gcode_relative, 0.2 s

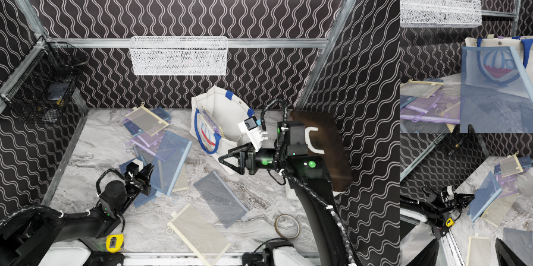R 232 -139 332, 31 88 -36, 70 -47 -54, 69. L 302 129 143, 89 -44 -13, -45 -89 -4, 10. Camera -129 -55 885, 63 0 -78, 0 -100 0

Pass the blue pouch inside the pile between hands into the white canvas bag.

T1 G91 G1 X0.8 Y-0.4 Z-0.3 A-0.3 B0.0 C-0.2 S70.4
T2 G91 G1 X-19.6 Y-18.7 Z9.0 A1.9 B-3.8 C-5.2 S0.0
